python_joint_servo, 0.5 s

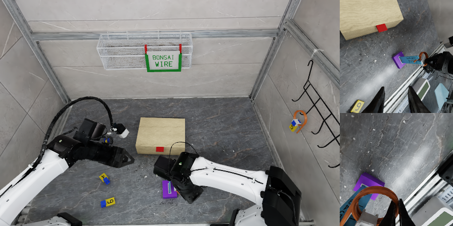R joints 61 83 60 -72 9 113, 129 -126 120, 9 -14 -99, -79 -61 2, 7. L joints -26 68 60 -53 31 -11, 217 100 217, 16 -65 -74, -44 -72 54, 36. Camera -129 -58 885, 65 0 -76, -1 -100 -1
right.servo_j([1.063, 1.442, 1.051, -1.258, 0.151, 1.976])
right.gripper.move(0.007)
left.servo_j([-0.451, 1.190, 1.054, -0.917, 0.538, -0.186])
left.gripper.move(0.036)

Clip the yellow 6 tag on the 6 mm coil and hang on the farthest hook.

right.servo_j([1.046, 1.410, 1.077, -1.321, 0.150, 1.960])
right.gripper.move(0.000)
left.servo_j([-0.492, 1.304, 1.100, -1.149, 0.379, 0.121])
left.gripper.move(0.046)
